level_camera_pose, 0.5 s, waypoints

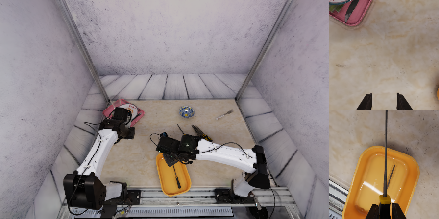R 24 697 288, -19 93 32, 85 -1 53, 14. L -217 704 421, 3 93 38, 99 1 -10, 28. Camera 888, -1 75 66, 100 1 0
R506674322481593532585499553014 L446676355503593538599501490028

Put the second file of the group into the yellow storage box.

R506679306488592538594498535000 L446675356504592540599501490028
